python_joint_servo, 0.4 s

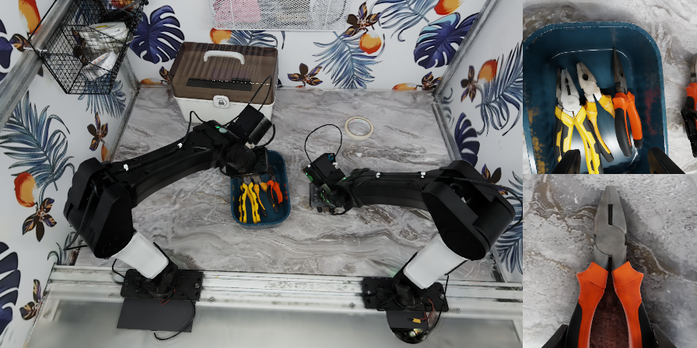R joints 44 93 43 -19 19 39, 271 -122 19, 47 1 -88, 2 -100 0, 55. L joints -40 86 67 -45 -4 -44, 279 81 142, 37 -21 -90, 3 -97 24, 46. Camera -183 35 834, 54 3 -84, 4 -100 -1
right.servo_j([0.765, 1.616, 0.753, -0.331, 0.329, 0.677])
right.gripper.move(0.055)
left.servo_j([-0.700, 1.499, 1.170, -0.794, -0.078, -0.767])
left.gripper.move(0.046)

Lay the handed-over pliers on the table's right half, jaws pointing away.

right.servo_j([0.770, 1.616, 0.755, -0.335, 0.355, 0.692])
right.gripper.move(0.015)
left.servo_j([-0.704, 1.537, 1.180, -0.885, -0.130, -0.744])
